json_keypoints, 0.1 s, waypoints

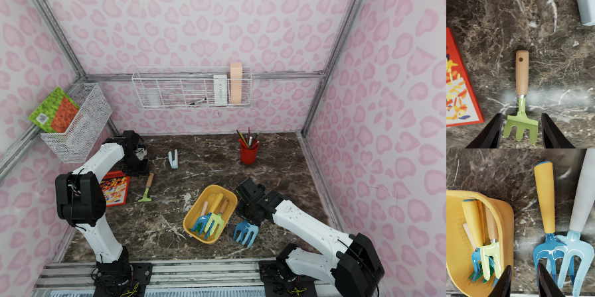R 184 -151 100, 30 26 -92, -45 -81 -37, 30. L 379 301 107, 14 -1 -99, 0 -100 1, 42. Camera -152 -79 873, 66 0 -75, -2 -100 -2
{"right": {"points": [147.9, -182.0, 210.0, 194.8, -130.8, 108.9, 172.3, -171.7, 90.3]}, "left": {"points": [361.4, 302.1, 225.4, 378.8, 270.3, 106.9, 378.8, 331.9, 106.4]}}

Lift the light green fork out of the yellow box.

{"right": {"points": [159.1, -149.3, 222.9, 206.6, -105.5, 118.7, 183.2, -147.7, 102.7]}, "left": {"points": [360.8, 303.1, 225.6, 378.5, 270.8, 107.2, 378.2, 333.0, 106.5]}}
